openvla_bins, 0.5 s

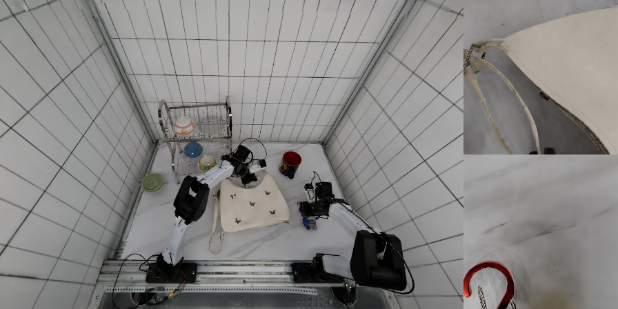R 377 276 902, -5 35 94, 100 -5 7, 58. L 121 129 946, 62 43 65, 21 71 -67, 2. Camera 900, 1 -63 -77

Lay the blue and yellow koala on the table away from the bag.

129 128 128 128 128 127 147 129 131 134 131 129 128 0
